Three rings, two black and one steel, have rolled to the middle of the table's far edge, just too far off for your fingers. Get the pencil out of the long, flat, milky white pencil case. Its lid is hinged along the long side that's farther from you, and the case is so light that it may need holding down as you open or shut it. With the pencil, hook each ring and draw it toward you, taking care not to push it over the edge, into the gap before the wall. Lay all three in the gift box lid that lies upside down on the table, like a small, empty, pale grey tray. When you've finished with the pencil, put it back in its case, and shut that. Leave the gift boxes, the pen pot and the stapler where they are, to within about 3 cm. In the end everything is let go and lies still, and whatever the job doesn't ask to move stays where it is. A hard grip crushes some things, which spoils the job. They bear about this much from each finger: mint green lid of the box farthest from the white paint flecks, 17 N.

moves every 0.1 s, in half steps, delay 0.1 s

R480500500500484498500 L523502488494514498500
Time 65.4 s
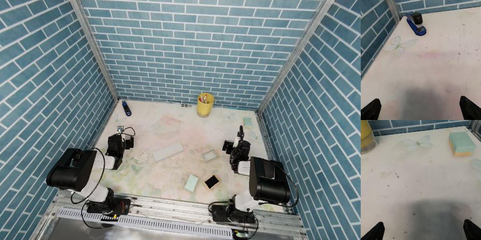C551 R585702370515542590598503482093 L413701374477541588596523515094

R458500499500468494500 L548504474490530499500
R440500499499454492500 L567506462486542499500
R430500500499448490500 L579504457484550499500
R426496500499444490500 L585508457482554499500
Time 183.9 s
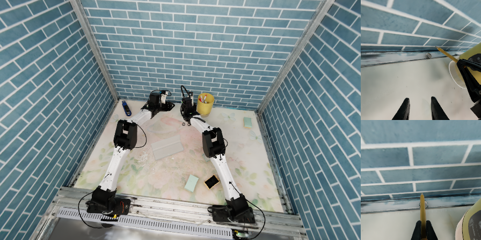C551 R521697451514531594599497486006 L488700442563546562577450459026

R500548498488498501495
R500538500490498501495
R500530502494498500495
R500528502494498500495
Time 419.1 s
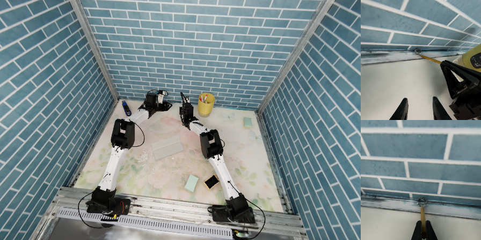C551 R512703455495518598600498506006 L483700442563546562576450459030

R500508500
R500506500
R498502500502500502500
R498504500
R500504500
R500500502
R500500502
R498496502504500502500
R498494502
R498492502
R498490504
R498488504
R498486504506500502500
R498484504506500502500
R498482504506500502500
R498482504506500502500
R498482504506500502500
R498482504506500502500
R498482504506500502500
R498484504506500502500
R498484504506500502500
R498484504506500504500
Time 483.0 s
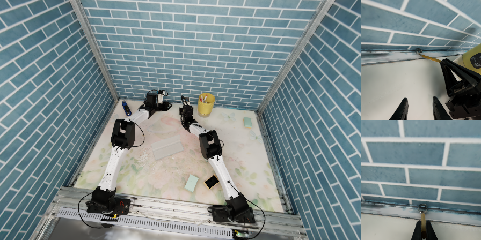C551 R512702456496507600600497505006 L483700442563546562576450460030

R498492502
R498490502
R498490502504500502500
R498488502
R498488502
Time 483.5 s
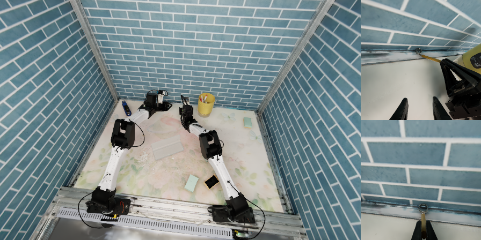C551 R512702456495508600600497505006 L483700442563546562576450460030

R500486502
R500486502
R500484502506500502500
R500484502506500504500
R500482502506500504500
R500480502506500504500
R500480502506502504500
R498478502506502504500
R500478502506502504500
R502478504506502504500
R502478504506502504500
R502478504506502504500
R502478504506502504500
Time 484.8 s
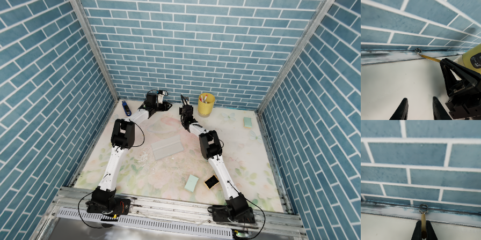C551 R511702456495508600600497506006 L483700442563546562576450460030

R502478504508502503500
R502480502508502503500
R502480502508502503500
R502480502506502504500
R502480502506502504500
R502480502506502502500
R502480502506502502500
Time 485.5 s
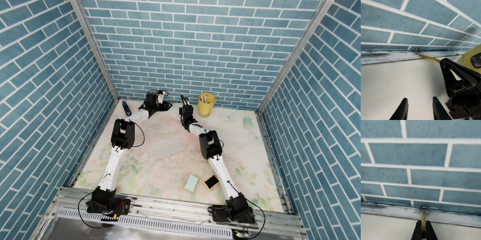C551 R511702456494507600600497506006 L483700442563546562576450460030

R504480502506502502500
R504482502506502502500
R504482502506502502500
R504482502506504500500
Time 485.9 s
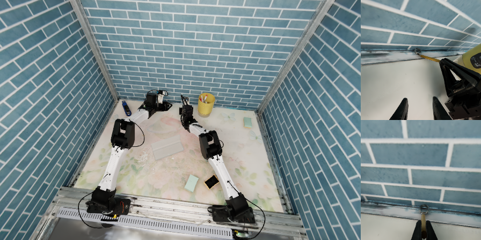C551 R511702456494507600600498507006 L483700442563546562576450460030

R504482502
R504482502
R506484502
R506484502
R504486502
R504484502
R504484502
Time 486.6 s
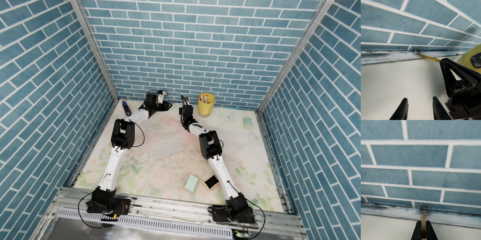C551 R511702456494506600600498506006 L483700442563546562576450460030

R502482504
R502482504
R500482504504500502500
R500480504
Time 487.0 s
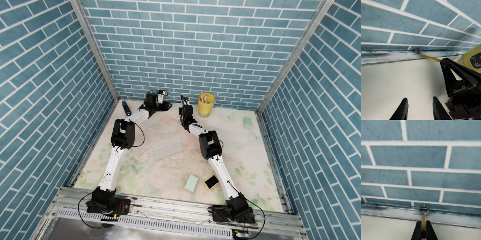C551 R511701456495506600600498505006 L483700442563546562576450460030

R500478504
R500478504
R500476504
R500478504
R500478504
R500478504
R500478504
R500478504
R498480504
R500482504
R500490502
hold
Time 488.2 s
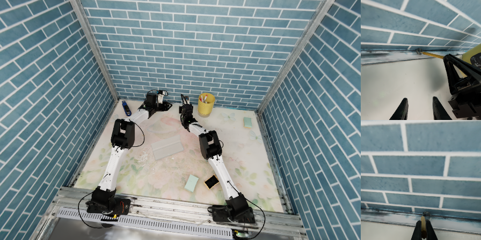C551 R511698457495503600600499505006 L483700442563546562576450460030

R500510498
R500510498
R498510498
R498510498
R498510498
R498510498
R500508498
R498508498
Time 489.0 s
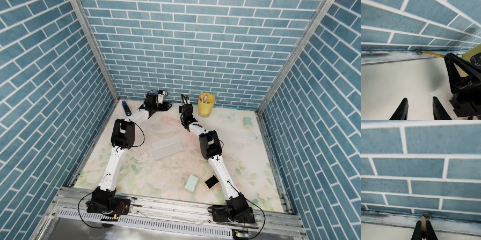C551 R511698457495503600600499505006 L483700442563546562576450460030

R500506498
hold
hold
R500494500
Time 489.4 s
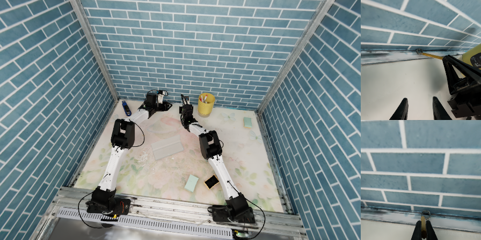C551 R511700457495504600600498505006 L483700442563546562576450460030

R500492500
R500492500
R500492500
R500480500504500502490
R500470502506500502495
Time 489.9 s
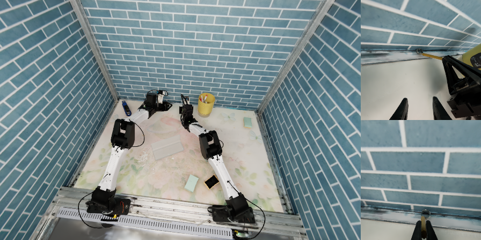C551 R511700457495505600600498505006 L483700442563546562576450460030

R498462502508500503495
R498454502508500503496
R498454502508500503496
R498458502508500503496
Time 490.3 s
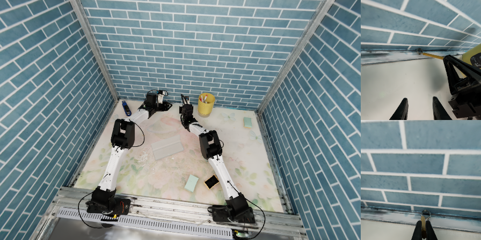C551 R511698457495504600600498505006 L483700442563546562576450460030

R500468502506500502496
R500478502
R498480502500500502496
R498478502496500500496
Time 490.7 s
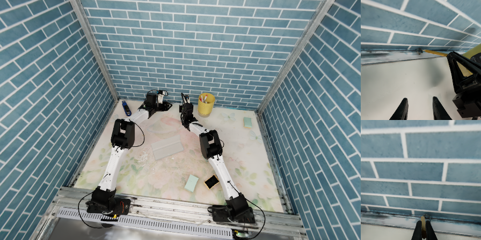C551 R511696457495503600600498505006 L483700442563546562576450460030

R498476502494500500496
R498470504494500500496
R498464504494498500496
R496464504492498503496
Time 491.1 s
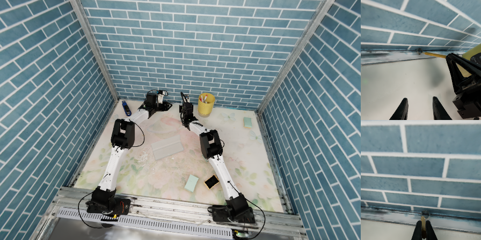C551 R511697457495508600600497505006 L483700442563546562576450460030

R498468504490498503496
R498468504490500503496
R500482504492500503496
R500494502
